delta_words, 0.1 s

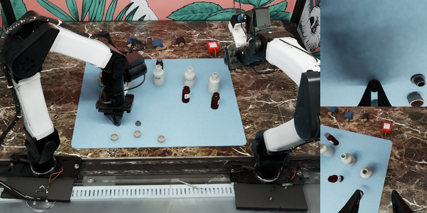R 224 695 867, -19 73 66, 96 1 27, 47. L -129 840 749, -1 100 -2, 99 1 -14, 10. Camera 862, 0 72 69, 100 0 0

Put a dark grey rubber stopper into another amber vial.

R left 58 up 18 near 8 tipaway 13 ccw 21 tipleft 2 open 1 L right 15 up 26 away 2 tipright 6 close 10
